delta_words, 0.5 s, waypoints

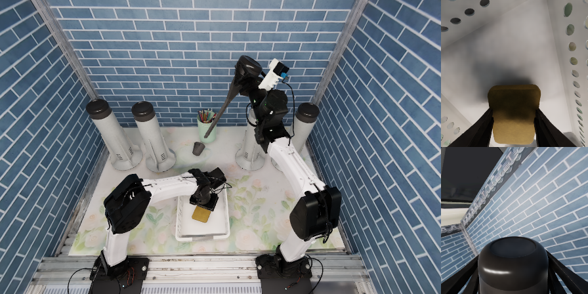R 99 344 623, -25 -42 87, 74 49 45, 86. L -58 853 370, 4 100 9, 94 0 -35, 59. Camera 881, 1 77 64, 100 -1 0

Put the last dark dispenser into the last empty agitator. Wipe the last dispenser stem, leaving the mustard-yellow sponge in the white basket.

R tipaway 0 close 41 L right 0 tipaway 0 open 27
